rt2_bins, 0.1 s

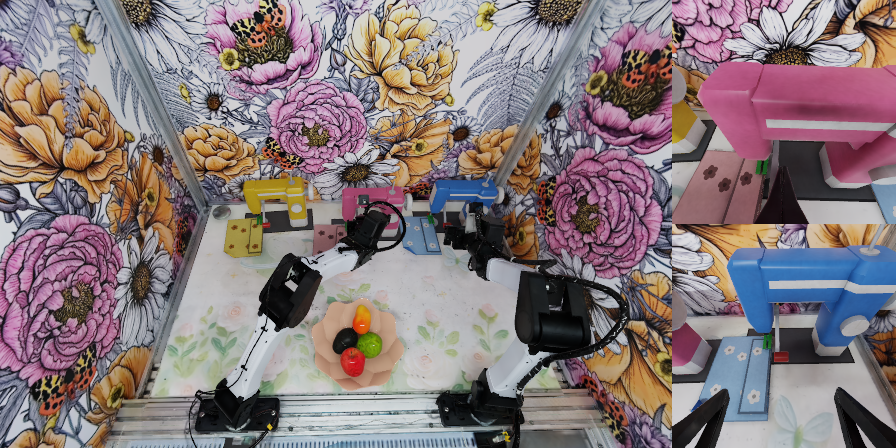R 490 -355 141, 89 -3 -46, -4 -100 -1, 94. L 545 -31 138, 93 1 -36, 2 -100 2, 0. Camera -136 68 912, 64 -2 -76, -2 -100 0

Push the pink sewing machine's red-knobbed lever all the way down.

0 128 128 128 128 128 128 1 128 128 119 128 128 128 254
